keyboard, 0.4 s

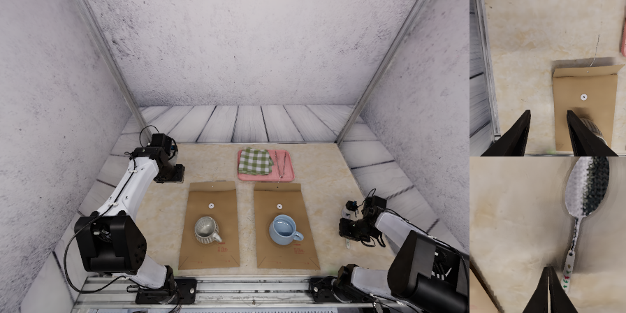R 447 784 257, -6 98 18, 96 11 -24, 0. L -252 622 426, 0 94 33, 100 0 0, 50. Camera 802, -1 75 66, 100 1 0

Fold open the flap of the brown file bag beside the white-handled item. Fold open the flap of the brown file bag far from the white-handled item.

R> d16 r1 s5
